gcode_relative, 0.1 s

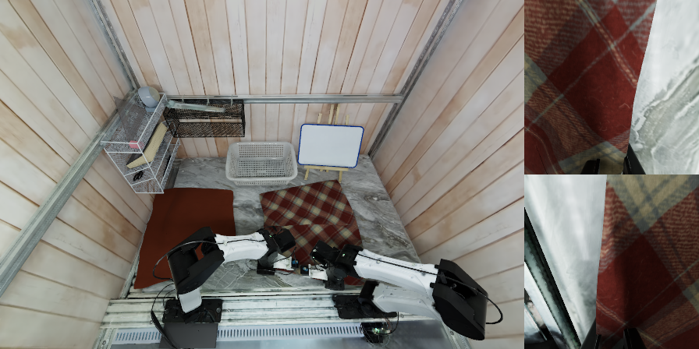R 94 -192 14, 2 2 -100, 99 -14 2, 18. L 145 39 13, 2 -2 -100, -99 14 -3, 16. Camera -112 58 902, 64 -1 -77, -2 -100 -1

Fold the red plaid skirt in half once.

T1 G91 G1 X0.0 Y0.0 Z0.0 A0.0 B0.0 C0.0 S12.3
T2 G91 G1 X0.0 Y0.0 Z0.0 A0.0 B0.0 C0.0 S10.8
